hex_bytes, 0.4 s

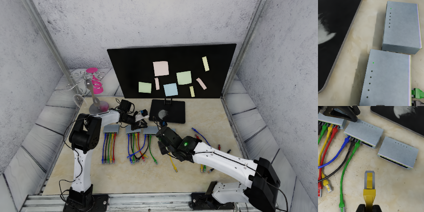R 27 703 390, -24 75 62, 92 -2 39, 6. L -94 821 573, 77 63 10, 14 -1 -99, 14. Camera 877, 0 74 67, 100 1 0

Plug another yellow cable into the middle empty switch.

7305648DE72B8018C4FFF800800800800800800D68
